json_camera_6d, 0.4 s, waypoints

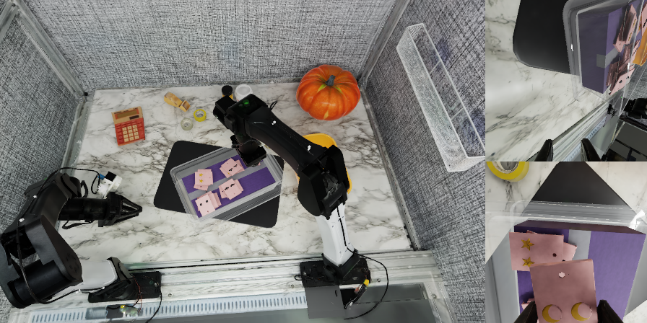R 24 -12 874, 11 40 91, 50 77 -40, 45. L -311 144 816, 75 16 65, 62 -50 -60, 24. Camera 889, 0 -48 -88
{"right": {"position": [0.024, -0.012, 0.874], "rotation": [0.862, -0.493, 0.118, 0.495, 0.771, -0.400], "gripper": 0.045}, "left": {"position": [-0.311, 0.144, 0.816], "rotation": [-0.230, -0.850, 0.474, 0.623, -0.503, -0.599], "gripper": 0.024}}

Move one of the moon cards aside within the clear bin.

{"right": {"position": [0.023, 0.031, 0.869], "rotation": [0.863, -0.491, 0.115, 0.491, 0.764, -0.420], "gripper": 0.035}, "left": {"position": [-0.311, 0.145, 0.816], "rotation": [-0.228, -0.850, 0.475, 0.623, -0.502, -0.599], "gripper": 0.025}}
